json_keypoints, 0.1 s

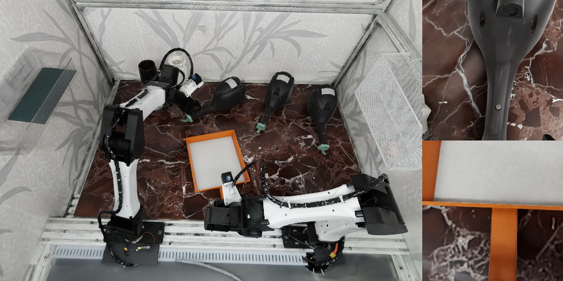R 93 -12 88, 55 18 -82, 29 -96 -1, 63. L 515 131 100, 43 -50 -75, -76 -65 0, 76. Camera -128 41 832, 53 1 -85, 3 -100 0
{"right": {"points": [27.8, -32.6, 185.9, 81.3, 28.0, 88.1, 105.1, -51.1, 87.0]}, "left": {"points": [462.5, 191.9, 189.9, 478.2, 100.0, 100.4, 551.1, 162.9, 100.3]}}

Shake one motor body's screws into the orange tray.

{"right": {"points": [19.8, -31.4, 192.2, 78.7, 22.7, 93.8, 97.4, -57.3, 95.3]}, "left": {"points": [463.7, 188.8, 193.2, 475.7, 95.9, 104.2, 549.9, 155.8, 102.9]}}
